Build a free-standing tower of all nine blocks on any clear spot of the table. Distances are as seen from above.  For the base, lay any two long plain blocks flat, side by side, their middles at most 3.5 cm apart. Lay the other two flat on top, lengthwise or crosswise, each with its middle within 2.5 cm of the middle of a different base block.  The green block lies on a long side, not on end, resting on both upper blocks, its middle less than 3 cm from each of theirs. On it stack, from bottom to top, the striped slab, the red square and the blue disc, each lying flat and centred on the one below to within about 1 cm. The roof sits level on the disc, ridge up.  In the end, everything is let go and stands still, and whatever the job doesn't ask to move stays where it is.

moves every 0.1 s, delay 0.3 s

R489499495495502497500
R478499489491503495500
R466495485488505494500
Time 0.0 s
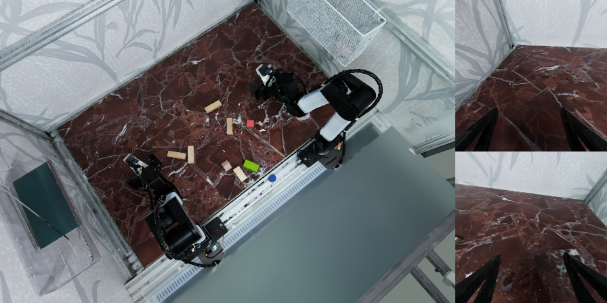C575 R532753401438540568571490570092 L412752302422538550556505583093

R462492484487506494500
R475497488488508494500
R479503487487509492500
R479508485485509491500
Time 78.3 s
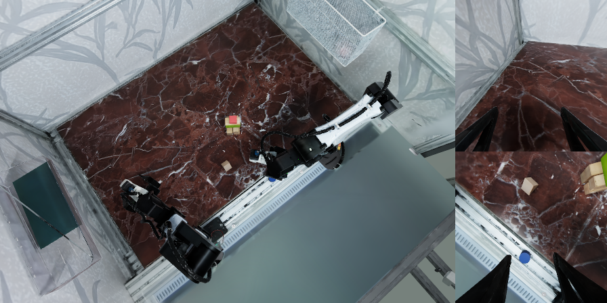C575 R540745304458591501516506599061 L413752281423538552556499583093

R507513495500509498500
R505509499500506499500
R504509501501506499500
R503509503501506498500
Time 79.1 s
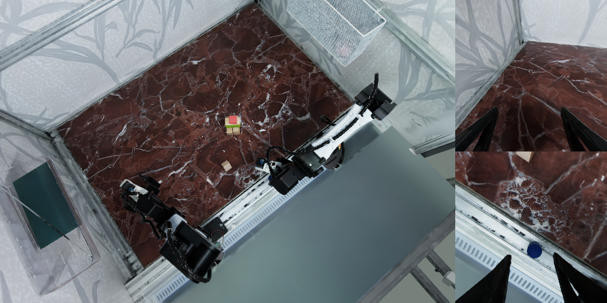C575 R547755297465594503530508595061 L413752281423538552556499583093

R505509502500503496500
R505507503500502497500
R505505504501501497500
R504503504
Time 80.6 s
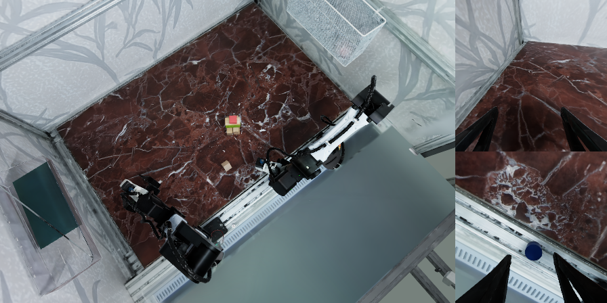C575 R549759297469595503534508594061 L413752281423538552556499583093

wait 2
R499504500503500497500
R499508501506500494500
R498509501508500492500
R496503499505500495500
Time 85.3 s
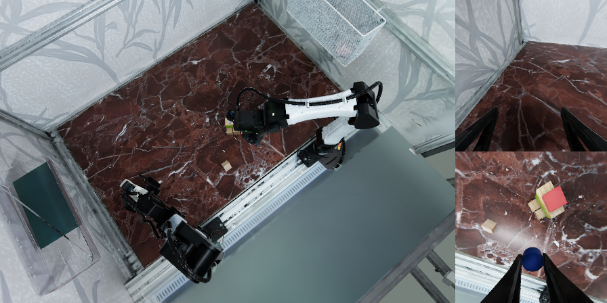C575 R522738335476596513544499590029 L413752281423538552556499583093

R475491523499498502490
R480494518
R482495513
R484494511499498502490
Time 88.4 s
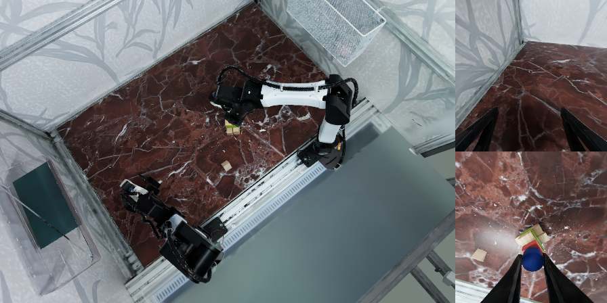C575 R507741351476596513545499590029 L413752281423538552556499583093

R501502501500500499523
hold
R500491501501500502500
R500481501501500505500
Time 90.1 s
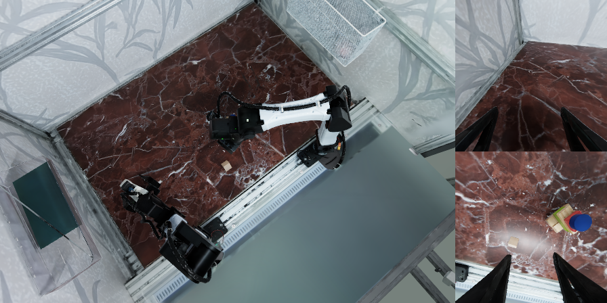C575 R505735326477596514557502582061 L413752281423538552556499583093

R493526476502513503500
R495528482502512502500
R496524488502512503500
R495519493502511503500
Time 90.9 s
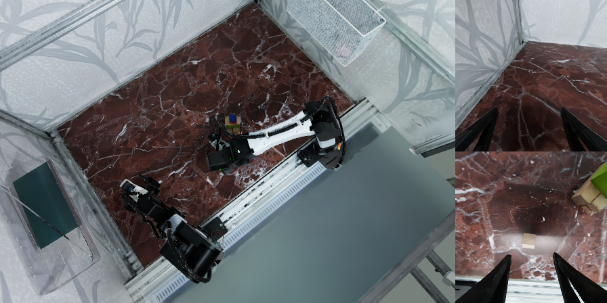C575 R504751309481597516573503569061 L413752281423538552556499583093

R499509500503506501500
R501510500503506501500
R501509500503505501500
R501507500503505501500
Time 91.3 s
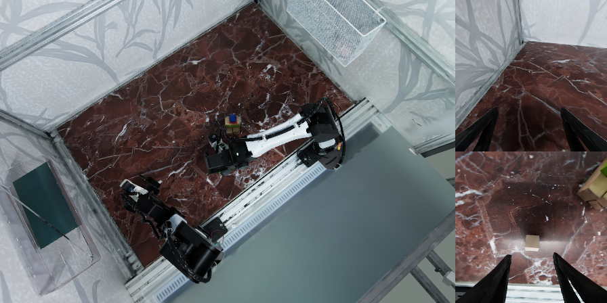C575 R503754308480597516576505565061 L413752281423538552556499583093

R500506500503505501500
R500505501503504501500
R501503501503503500500
R501501502503502500500
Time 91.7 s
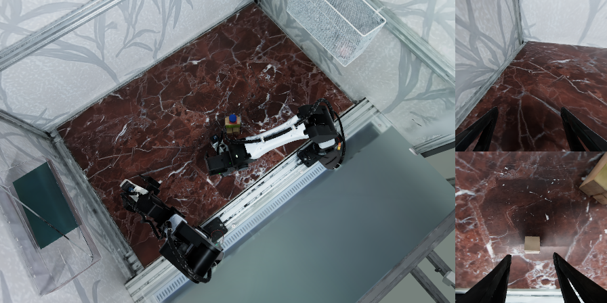C575 R503756307481597517579505561061 L413752281423538552556499583093

R501500501503501500500
R501500501503501500500
R501499501503500500500
R501499501503500500500
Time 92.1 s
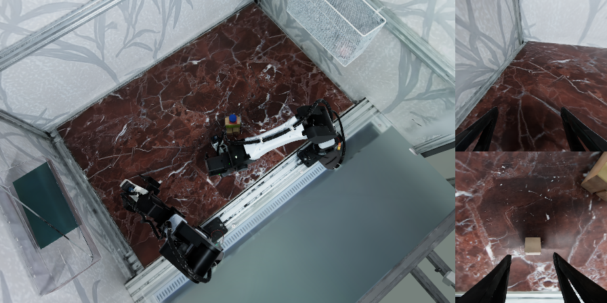C575 R503758307481597517581505559061 L413752281423538552556499583093

hold
hold
hold
hold
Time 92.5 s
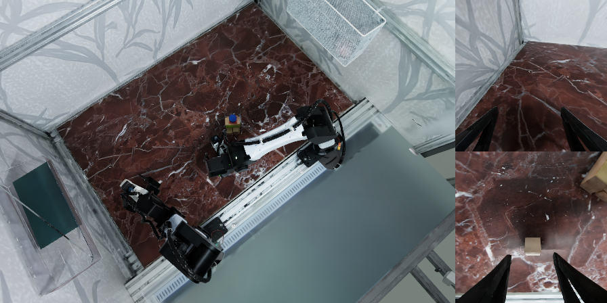C575 R503758307480596519581505559061 L413752281423538552556499583093

hold
hold
hold
hold
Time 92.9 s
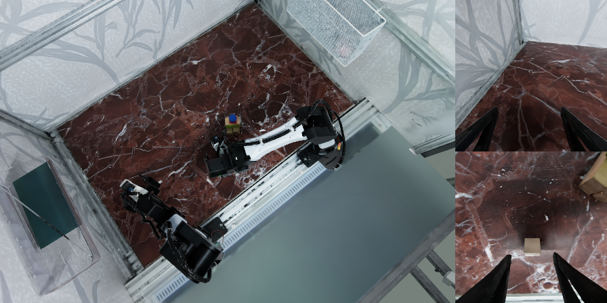C575 R503758308481596520581504559061 L413752281423538552556499583093

hold
R499505500501501497500
R499509500502501495500
R500512500502501494500
R503509501502501495500
R504507502501501497500
R502505501
R501507501
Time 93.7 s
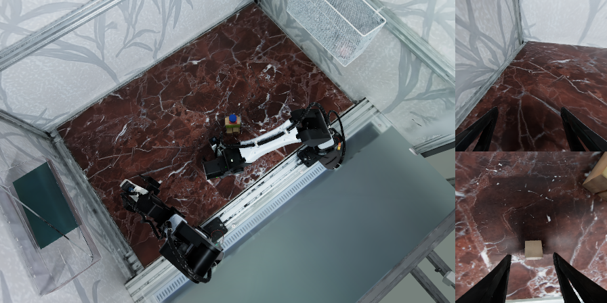C575 R502760307485596522581500558061 L413752281423538552556499583093

R501510501
R501511501
R502509501
R503508501
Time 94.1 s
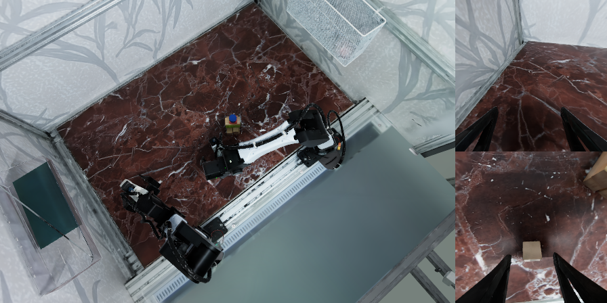C575 R503761307487597522581498558061 L413752281423538552556499583093

R503506502
R503506502
R504506502
R504506502
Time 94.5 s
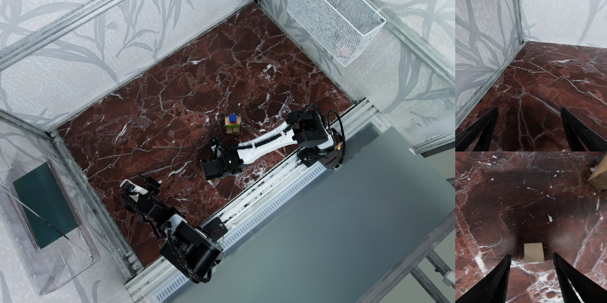C575 R502763307486597522581499558061 L413752281423538552556499583093

R503505502
R502503501
hold
hold
hold
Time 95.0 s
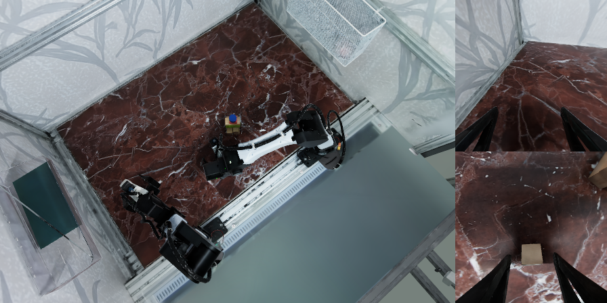C575 R503764308487597522581498558061 L413752281423538552556499583093

R500500501500500500460
R500500500500500500460
R500500500500500500474
R501500500500500499490
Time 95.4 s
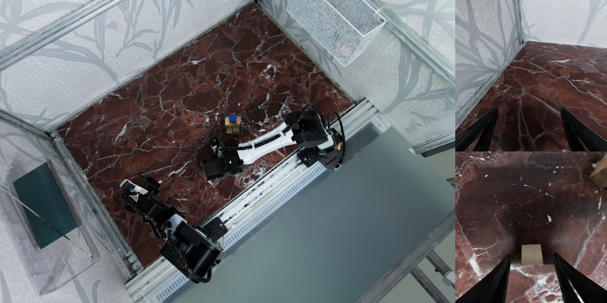C575 R503764308487597522582498558053 L413752281423538552556499583093

R500491500499500502490
R500482500498500504490
R500466503499493504490
R500450507499485504490
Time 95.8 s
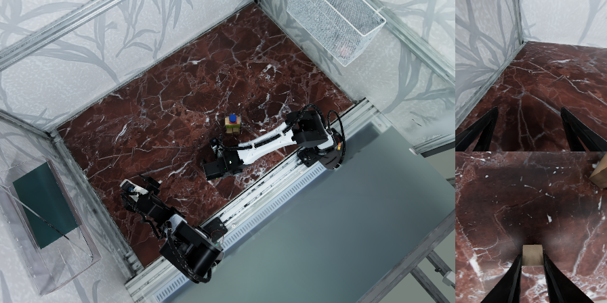C575 R503764308486597522582498558029 L413752281423538552556499583093

R500439516499478503490
R501436525499475503490
R501442534499473502490
R504448537499471501490
R505456536499470500490
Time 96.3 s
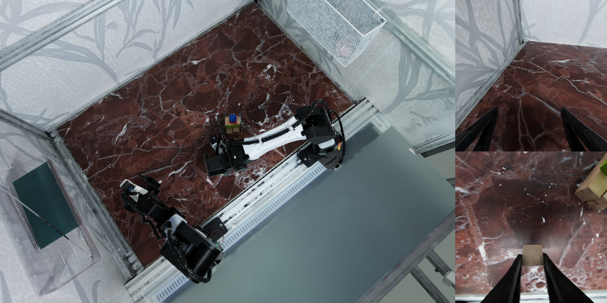C575 R504755311483596521574499567029 L413752281423538552556499583093

R505461534499470501490
R502467524498475502490
R501469524498475503490
R501470526498474503490
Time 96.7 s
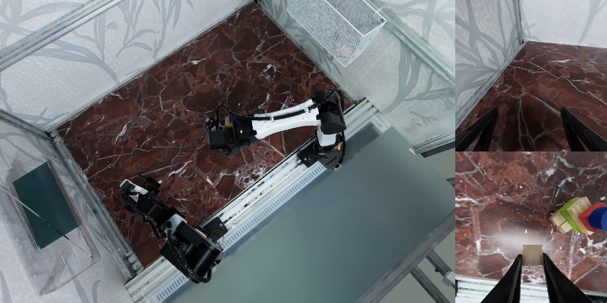C575 R505743325481596518559497581029 L413752281423538552556499583093

R500471524498477504490
R500471527498476505490
R499472524498475506490
R498474518498478506490
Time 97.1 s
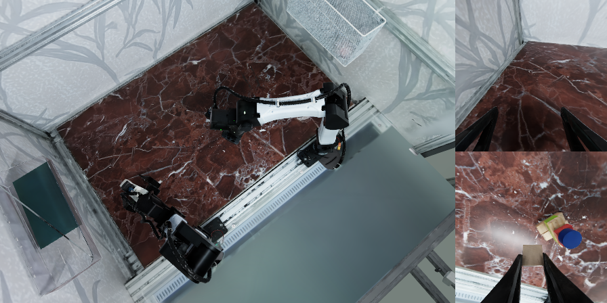C575 R506739337481597514542495591029 L413752281423538552556499583093

R498477516498478506490
R497479512498478507490
R496480511498479507490
R496480509498483507490
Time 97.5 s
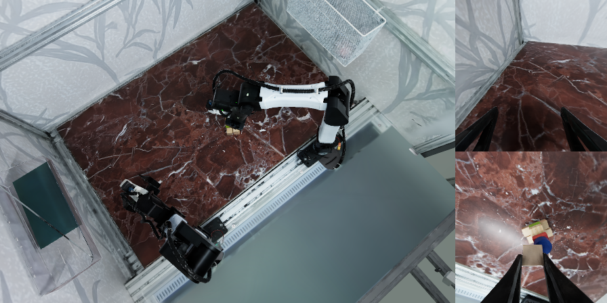C575 R507737347480598510526495596029 L413752281423538552556499583093

R494484503498484507490
R493487499498485507490
R493490497498486507490
R493493498498487507490
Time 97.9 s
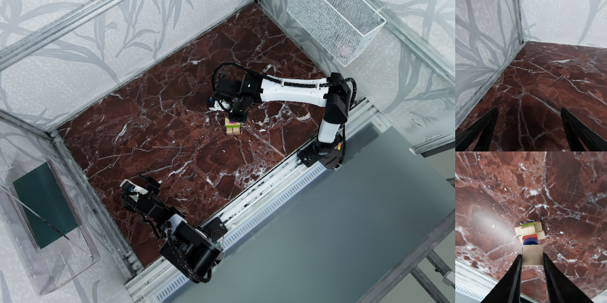C575 R508737352480598506511496599029 L413752281423538552556499583093

R494494498498489507490
R495495498498492506490
R494495497498494507490
R493493497498496507490
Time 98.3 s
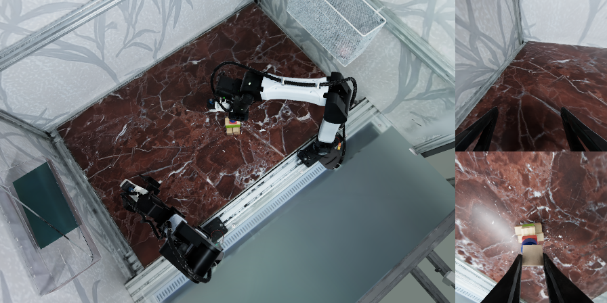C575 R508737353479598504501496600029 L413752281423538552556499583093

R494492497498497506490
R495492497497497505490
R495492497497497505490
R495492497497497505490
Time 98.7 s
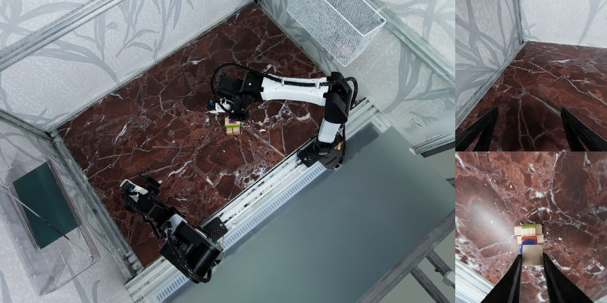C575 R507738353477597504497496600029 L413752281423538552556499583093

R495492497497498505490
R496493497498498505490
R497493498499499504490
R498493498499499503490
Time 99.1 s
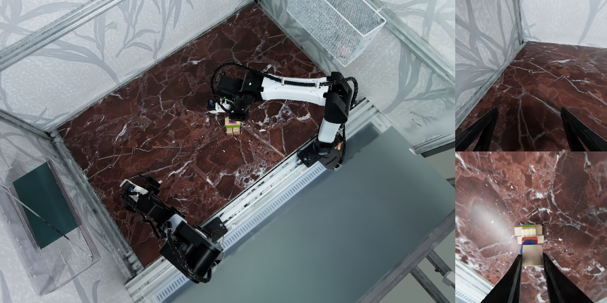C575 R507738353476597502496497600029 L413752281423538552556499583093

R498494499
R499496500
R499498501
R499498501
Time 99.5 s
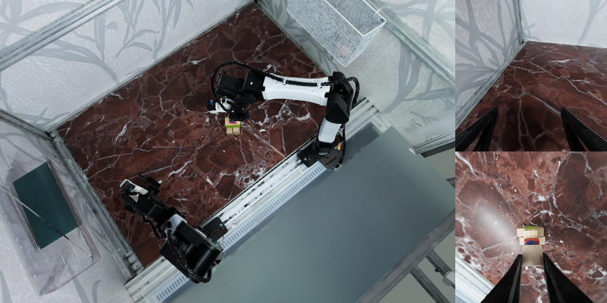C575 R506737352474597500495498600029 L413752281423538552556499583093

R499498501
R499498501
R499498501
R499498501
R499498501
R499498501
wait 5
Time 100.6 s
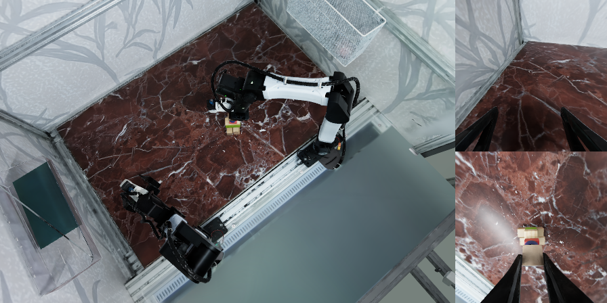C575 R506737352473596500495499600029 L413752281423538552556499583093

R501506500500500498490
R501511500500500496490
R501511500500500496490
R501511500500500496490
R501511500500500496534
R501510500500500496534
R502509500500500497523
R502505499
R502495499500500501500
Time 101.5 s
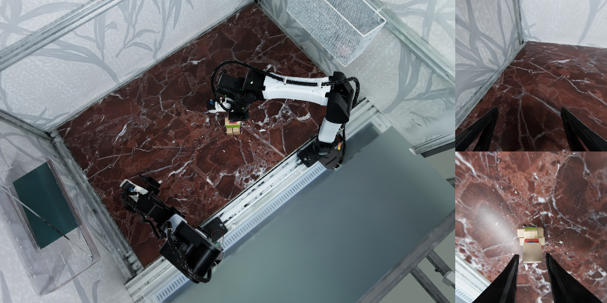C575 R506737352473596500495499600050 L413752281423538552556499583093

R501488499501500503500
R503477498502500506500
R505466498502500510500
R514456496503500513500
R522453493503500514500
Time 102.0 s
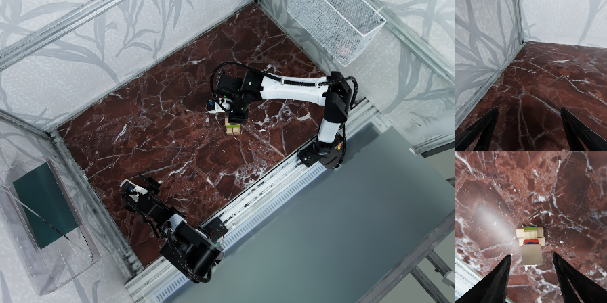C575 R506738353475597500495498600061 L413752281423538552556499583093

R532462491503500512500
R536473490502500509500
R530484492501500506500
R522490494501500504500
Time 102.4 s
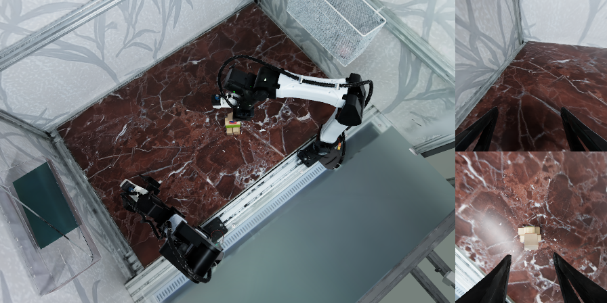C575 R509725352462592504495494600061 L413752281423538552556499583093

R512496497
R507501498
R504503499
R504502499
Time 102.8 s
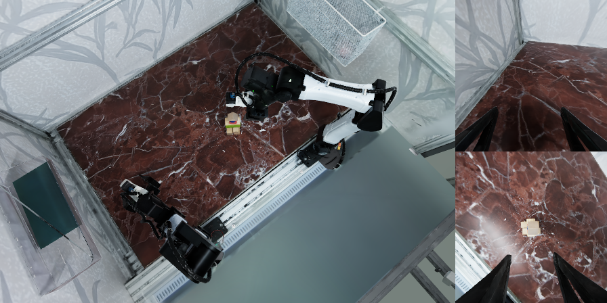C575 R517718350455589505496492600061 L413752281423538552556499583093

R504502499
R504502499
R503501499
hold
R500498500
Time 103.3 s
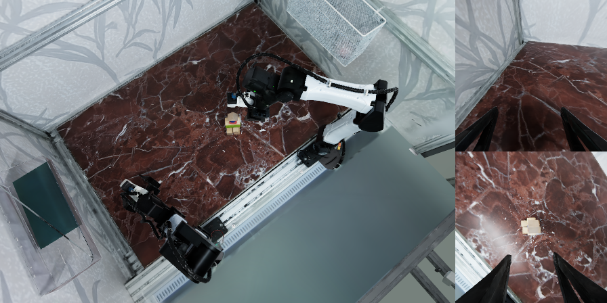C575 R518719350456589505496492600061 L413752281423538552556499583093

hold
hold
R498500501
R498499501
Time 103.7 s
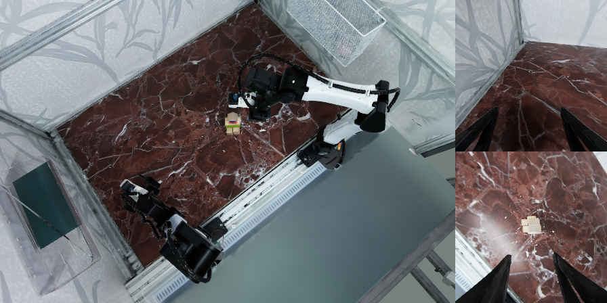C575 R519719349455589505496492600061 L413752281423538552556499583093

R498499501
hold
hold
hold
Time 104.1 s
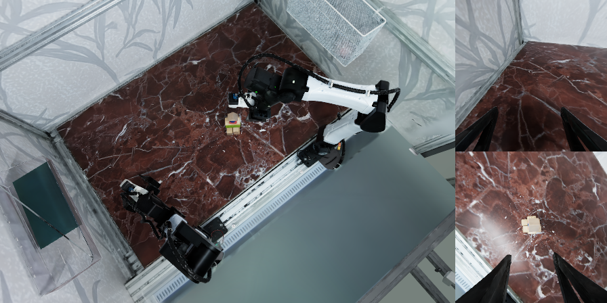C575 R519719349455589505496492600061 L413752281423538552556499583093

hold
hold
hold
hold
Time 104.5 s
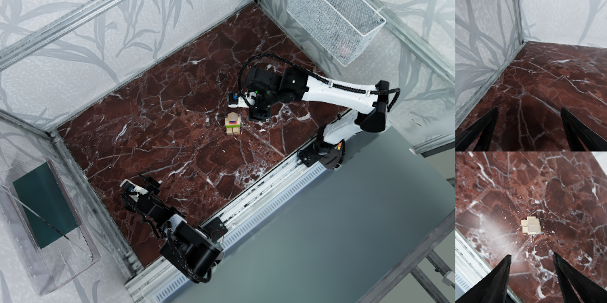C575 R519718350455589505496492600061 L413752281423538552556499583093

hold
hold
hold
hold
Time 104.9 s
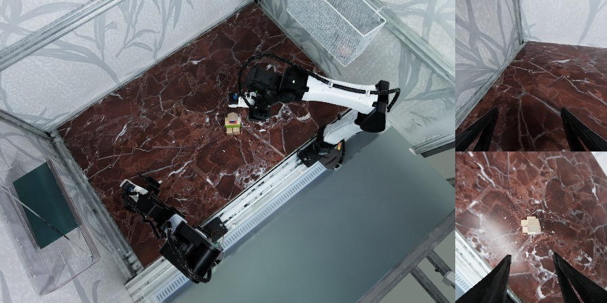C575 R519718350455589505496492600061 L413752281423538552556499583093

done
